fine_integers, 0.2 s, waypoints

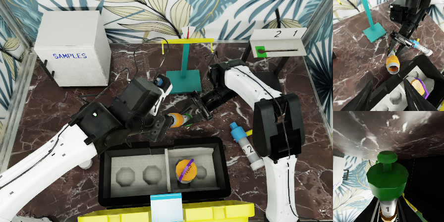R 343 -55 98, -39 82 -41, -86 -49 -16, 32. L 292 15 218, 44 -41 -80, -57 -82 11, 63. Camera -3 -2 843, 45 0 -89, -1 -100 0
34342,-5457,9848,-19506,10054,11309,3158,29176,1484,21831,26266,-7743,8129,6320

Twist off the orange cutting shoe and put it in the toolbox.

34301,-5105,10954,-19099,9818,11411,1548,29362,26,21553,26149,-7963,8121,6426
